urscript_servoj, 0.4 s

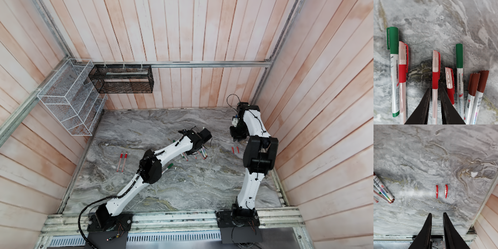R joints -8 116 103 -78 1 -8, 382 -360 113, -1 0 -100, -1 -100 0, 21. L joints -52 157 149 -72 -23 -79, 391 -94 15, 41 11 -90, 46 -89 10, 21. Camera -122 -56 889, 63 -2 -78, -3 -100 0
servoj([-0.1451, 2.0265, 1.8052, -1.3550, 0.0111, -0.1366]) # right
rq_move(197) # right
servoj([-0.9045, 2.7400, 2.5919, -1.2480, -0.4045, -1.3788]) # left
rq_move(200) # left

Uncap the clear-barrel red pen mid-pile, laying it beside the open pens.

servoj([-0.1755, 2.0293, 1.8059, -1.3580, -0.0657, -0.0906]) # right
rq_move(142) # right
servoj([-0.9060, 2.7186, 2.5424, -1.2180, -0.4035, -1.3688]) # left
rq_move(255) # left
